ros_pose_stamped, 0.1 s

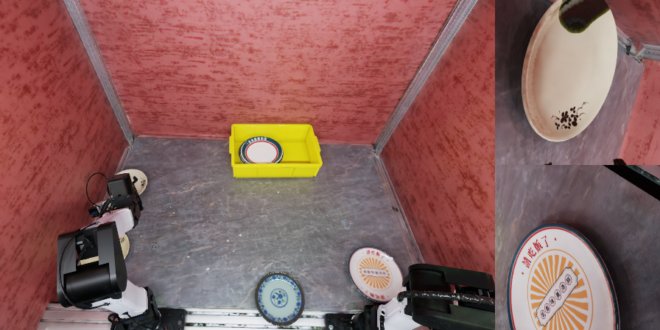R 75 -467 82, 76 3 -65, -55 -50 -67, 27. L 378 454 94, 68 39 -62, 53 31 79, 31. Camera -114 56 883, 63 -2 -78, 2 -100 4
right_pose: {position: {x: 0.0753, y: -0.4668, z: 0.0818}, orientation: {x: -0.791, y: 0.449, z: -0.352, w: 0.222}}
right_gripper: {position: 0.0272}
left_pose: {position: {x: 0.3780, y: 0.4540, z: 0.0945}, orientation: {x: 0.450, y: 0.779, z: 0.377, w: 0.221}}
left_gripper: {position: 0.0313}

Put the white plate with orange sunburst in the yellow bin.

right_pose: {position: {x: 0.0775, y: -0.4671, z: 0.0389}, orientation: {x: -0.804, y: 0.434, z: -0.347, w: 0.214}}
right_gripper: {position: 0.0281}
left_pose: {position: {x: 0.3780, y: 0.4541, z: 0.0944}, orientation: {x: 0.451, y: 0.778, z: 0.377, w: 0.220}}
left_gripper: {position: 0.0303}
